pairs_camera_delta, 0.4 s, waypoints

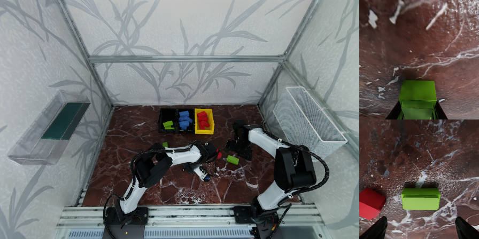R 315 204 891, 0 63 77, 91 32 -26, 86. L 57 269 898, -17 47 87, -70 56 -44, 31. Camera 884, 0 -64 -77

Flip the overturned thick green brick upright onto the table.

R: position x=+0 y=+0 z=+0 grip=+1 | L: position x=-1 y=+1 z=+0 rotation rx=-0.3 ry=-0.4 rz=+0.3 grip=-12
